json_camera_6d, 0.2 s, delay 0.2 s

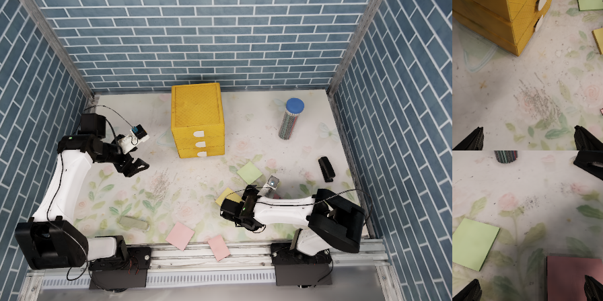R 146 159 961, 38 -30 87, 86 47 -21, 92. L -291 24 891, 46 14 88, 59 69 -42, 84. Camera 986, 0 -50 -87
{"right": {"position": [0.146, 0.159, 0.961], "rotation": [0.344, -0.831, -0.438, 0.858, 0.467, -0.212], "gripper": 0.092}, "left": {"position": [-0.291, 0.024, 0.891], "rotation": [0.660, -0.712, -0.237, 0.592, 0.688, -0.420], "gripper": 0.084}}

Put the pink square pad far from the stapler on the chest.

{"right": {"position": [0.199, 0.180, 0.954], "rotation": [0.360, -0.826, -0.434, 0.807, 0.509, -0.300], "gripper": 0.093}, "left": {"position": [-0.293, 0.024, 0.892], "rotation": [0.658, -0.716, -0.232, 0.597, 0.684, -0.419], "gripper": 0.083}}
